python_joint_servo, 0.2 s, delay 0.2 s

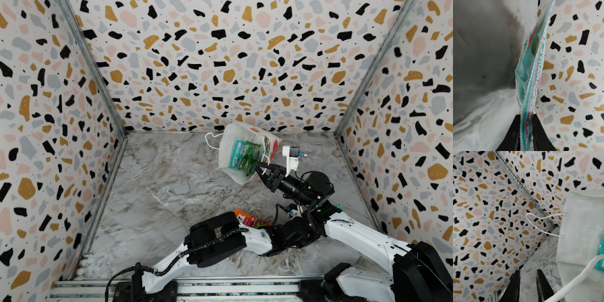R joints 28 70 34 43 -26 43, 304 -54 312, 58 81 11, 66 -39 -64, 19. L joints -73 138 84 34 -1 -89, 189 -303 68, 29 -90 -34, 9 -33 94, 12. Camera -126 62 895, 64 -2 -76, -1 -100 2
right.servo_j([0.495, 1.217, 0.593, 0.745, -0.448, 0.753])
right.gripper.move(0.019)
left.servo_j([-1.276, 2.404, 1.463, 0.591, -0.019, -1.556])
left.gripper.move(0.012)

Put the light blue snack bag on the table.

right.servo_j([0.494, 1.226, 0.590, 0.745, -0.445, 0.793])
right.gripper.move(0.016)
left.servo_j([-1.270, 2.440, 1.483, 0.603, -0.070, -1.595])
left.gripper.move(0.010)
